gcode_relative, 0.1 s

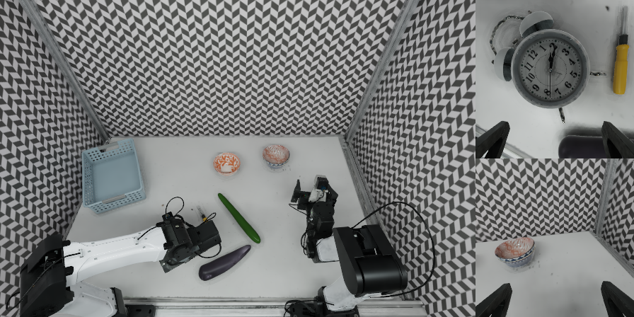R 380 -313 142, 98 -14 -11, -14 -99 -2, 95. L 172 119 94, 31 17 -93, 50 -87 1, 93. Camera -110 -52 895, 63 0 -78, -1 -100 -1

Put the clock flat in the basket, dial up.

T2 G91 G1 X-0.4 Y-0.2 Z0.0 A0.0 B0.0 C0.0 S93.5
